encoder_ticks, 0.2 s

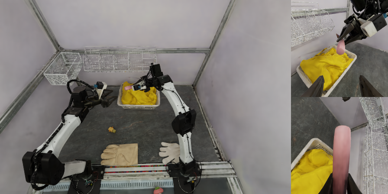R joints 21 123 132 -51 -44 -91, 462 4 297, 25 84 -48, 61 25 75, 21. L joints -6 75 62 -2 47 10, 372 139 317, 57 -80 -18, -82 -58 2, 59. Camera -111 -43 879, 63 -3 -77, -3 -100 1
2290,3447,3550,1465,1550,1007,21,1977,2900,2757,2023,2582,2166,59

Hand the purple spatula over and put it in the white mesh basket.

2294,3469,3557,1459,1526,1005,0,1977,2900,2757,2023,2582,2166,59
